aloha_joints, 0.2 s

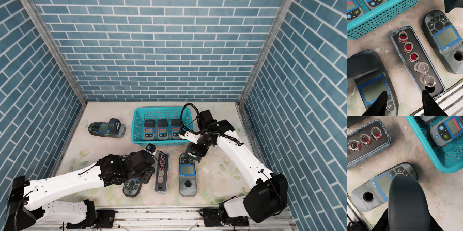R joints 21 80 73 -68 -11 -37, 258 -169 178, 17 28 -94, 86 -51 1, 41. L joints -65 73 59 -49 -15 -30, 169 47 161, 43 -30 -85, -52 -85 4, 51. Camera -131 -52 890, 64 -2 -76, -2 -100 1
[-1.128, 1.267, 1.033, -0.847, -0.261, -0.529, 0.53, 0.368, 1.391, 1.279, -1.181, -0.199, -0.648, 0.43]

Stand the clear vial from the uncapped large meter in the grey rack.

[-0.806, 1.284, 1.093, -0.901, 0.108, 0.173, 0.68, 0.502, 1.222, 1.081, -1.155, -0.247, -0.799, 0.32]
